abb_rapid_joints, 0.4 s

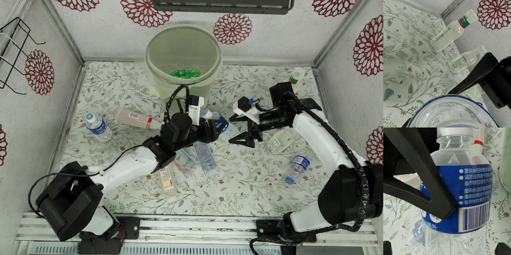R joints 9 96 74 -56 -58 -59, 302 -109 187, -2 85 -53, 97 -12 -21, 90. L joints -44 92 51 23 11 -44, 321 -53 196, 54 -79 -29, -44 -56 70, 59. Camera -25 38 860, 44 -1 -90, 1 -100 2
T_ROB_R: MoveAbsJ [9.3,95.8,74.0,-55.8,-58.2,-59.0], vmax, fine, tool0;
T_ROB_R: g_MoveTo 89.9;
T_ROB_L: MoveAbsJ [-44.0,92.3,51.0,23.5,10.6,-44.0], vmax, fine, tool0;
T_ROB_L: g_MoveTo 59.2;

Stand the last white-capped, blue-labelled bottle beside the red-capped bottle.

T_ROB_R: MoveAbsJ [1.3,98.2,84.4,-80.1,-60.5,-77.9], vmax, fine, tool0;
T_ROB_R: g_MoveTo 94.0;
T_ROB_L: MoveAbsJ [-43.1,85.1,46.7,17.8,11.2,-42.2], vmax, fine, tool0;
T_ROB_L: g_MoveTo 45.1;
